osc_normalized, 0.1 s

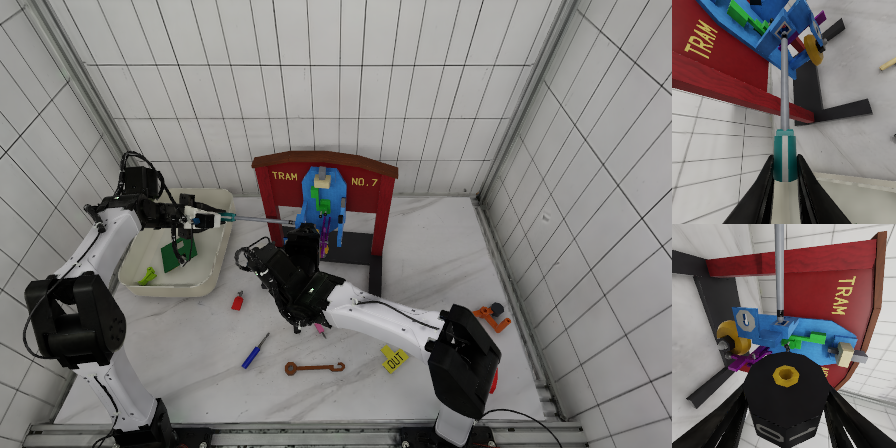R 359 -4 253, 95 -11 -30, 30 -3 95, 70. L 459 223 223, 42 -76 -50, -71 8 -70, 22. Camera -120 -62 880, 64 0 -76, 0 -100 0

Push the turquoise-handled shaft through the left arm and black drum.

[0.000, 0.000, 0.000, 0.000, 0.000, 0.000, 0.38, 0.001, -0.008, 0.001, 0.000, 0.000, 0.000, 1.00]
